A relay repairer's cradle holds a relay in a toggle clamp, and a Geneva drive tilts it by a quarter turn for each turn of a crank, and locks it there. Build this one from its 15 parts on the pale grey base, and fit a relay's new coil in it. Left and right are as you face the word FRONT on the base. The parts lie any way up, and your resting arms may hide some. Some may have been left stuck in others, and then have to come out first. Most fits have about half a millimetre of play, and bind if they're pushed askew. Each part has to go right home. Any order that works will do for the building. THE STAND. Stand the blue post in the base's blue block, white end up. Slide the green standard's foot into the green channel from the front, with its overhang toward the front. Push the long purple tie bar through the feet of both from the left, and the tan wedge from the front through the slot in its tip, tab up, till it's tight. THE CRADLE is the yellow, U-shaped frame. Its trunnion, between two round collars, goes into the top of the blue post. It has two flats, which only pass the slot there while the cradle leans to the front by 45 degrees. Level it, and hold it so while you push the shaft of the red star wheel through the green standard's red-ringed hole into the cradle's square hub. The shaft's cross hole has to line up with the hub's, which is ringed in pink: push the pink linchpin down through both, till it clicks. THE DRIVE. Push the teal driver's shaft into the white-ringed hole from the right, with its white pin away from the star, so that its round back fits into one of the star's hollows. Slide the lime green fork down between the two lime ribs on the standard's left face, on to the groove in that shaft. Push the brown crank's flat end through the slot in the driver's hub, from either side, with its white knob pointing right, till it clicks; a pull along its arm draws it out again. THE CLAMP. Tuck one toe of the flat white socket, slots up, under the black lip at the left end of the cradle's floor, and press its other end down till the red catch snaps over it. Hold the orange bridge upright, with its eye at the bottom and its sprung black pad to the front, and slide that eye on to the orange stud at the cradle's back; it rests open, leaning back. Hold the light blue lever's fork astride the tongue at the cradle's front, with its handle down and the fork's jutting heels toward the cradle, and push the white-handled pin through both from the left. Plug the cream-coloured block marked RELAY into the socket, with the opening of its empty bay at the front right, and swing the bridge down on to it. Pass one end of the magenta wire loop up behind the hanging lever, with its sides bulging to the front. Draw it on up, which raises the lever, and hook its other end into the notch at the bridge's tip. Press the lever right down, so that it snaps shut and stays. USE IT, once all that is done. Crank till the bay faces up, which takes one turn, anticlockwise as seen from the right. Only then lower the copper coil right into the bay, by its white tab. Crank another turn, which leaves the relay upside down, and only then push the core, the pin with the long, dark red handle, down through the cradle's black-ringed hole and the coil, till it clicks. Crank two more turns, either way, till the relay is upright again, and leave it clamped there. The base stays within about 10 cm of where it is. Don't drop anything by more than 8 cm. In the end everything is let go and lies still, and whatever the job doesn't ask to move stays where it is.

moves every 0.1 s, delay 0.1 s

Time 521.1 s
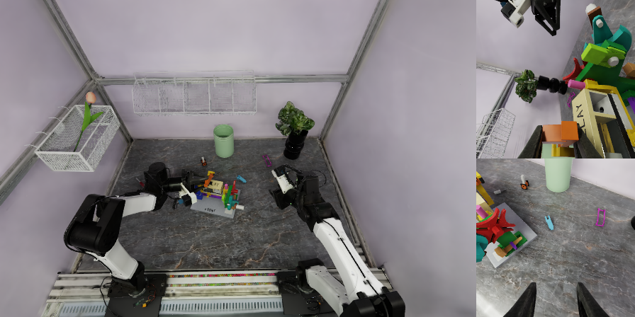C551 R536677354457560567585501553044 L470675362598510519496595469028

hold
hold
hold
L500500499500500500514
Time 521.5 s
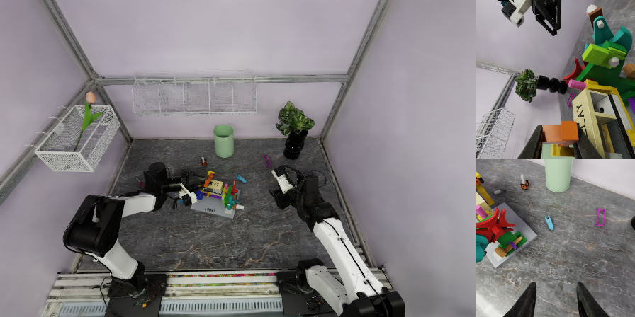C551 R536677354457560567585501553044 L470674362598510519496595469028

L500501499500500499510
L501498500502501499505
L502496502503501499500
L502496502504501500500
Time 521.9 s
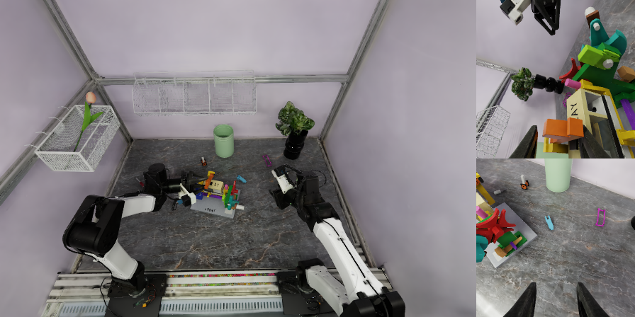C551 R536677354457560567585501553044 L469676361598511519496593464038

L502496502504501500500
L496496499504501500500
L490497497503502500500
L490497497
L488496495
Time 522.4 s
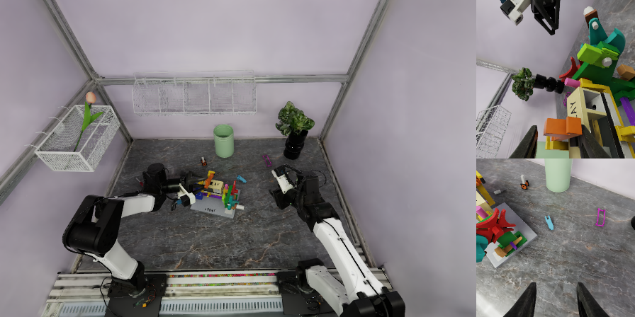C551 R536677354457560567585501553044 L468676362598511519496594465038

L490495494
L490494493
L492495493
L493495494
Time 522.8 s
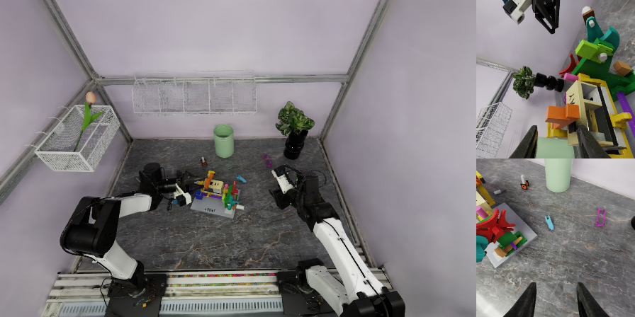C551 R536677354457560567585501553044 L465676362598511519496594465038

L492495495
L491494496503500500500
L491493496503500500500
L494494496503501500500
